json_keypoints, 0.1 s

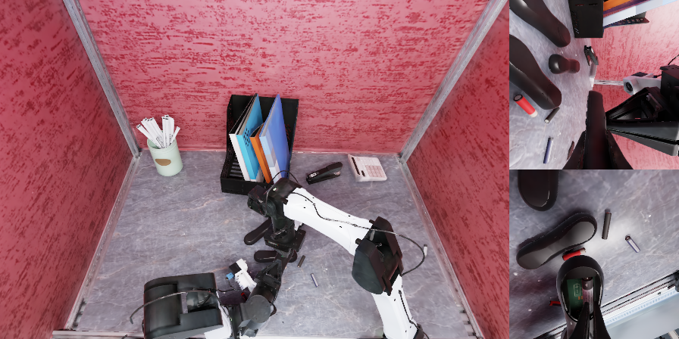R 237 -25 120, -19 -14 -97, -44 -87 21, 3. L 204 3 107, 87 -47 -14, 12 -7 99, 20. Camera -111 81 910, 65 -1 -76, -1 -100 1
{"right": {"points": [259.5, -8.6, 236.5, 241.8, -15.3, 117.4, 231.7, -35.6, 122.3]}, "left": {"points": [99.5, 58.6, 123.3, 206.8, 1.2, 127.0, 202.0, 3.8, 87.2]}}

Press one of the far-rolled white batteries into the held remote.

{"right": {"points": [261.1, -7.4, 237.9, 242.8, -13.4, 118.9, 232.8, -33.4, 123.6]}, "left": {"points": [99.3, 58.1, 123.4, 205.7, 1.9, 117.9, 203.4, 3.1, 98.1]}}
